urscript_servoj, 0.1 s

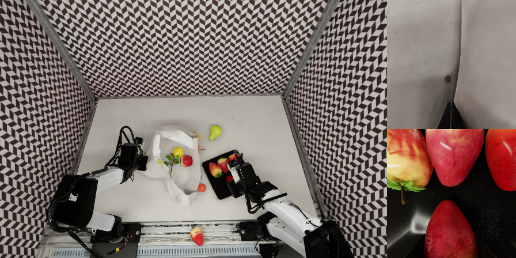R joints 26 55 18 -23 -3 2, 194 -201 31, 41 24 -88, 41 -91 -5, 48. L joints -13 86 30 6 -2 -1, 331 233 29, 61 -12 -79, -20 -98 0, 2. Camera -111 -29 978, 54 1 -84, -1 -100 -2
servoj([0.4505, 0.9663, 0.3059, -0.3930, -0.0449, 0.0409]) # right
rq_move(121) # right
servoj([-0.2263, 1.5045, 0.5152, 0.0994, -0.0272, -0.0196]) # left
rq_move(249) # left

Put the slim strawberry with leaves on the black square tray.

servoj([0.4473, 0.9964, 0.2951, -0.3133, -0.0382, 0.0534]) # right
rq_move(241) # right
rq_move(255) # left
